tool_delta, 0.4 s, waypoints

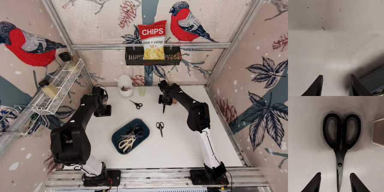R 161 746 544, 1 97 24, 98 4 -19, 45. L -266 673 400, 0 98 22, 100 -2 8, 43. Camera 796, -1 77 64, 100 1 0

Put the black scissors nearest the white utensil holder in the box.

R497506511494500501501 L500501500500500500501
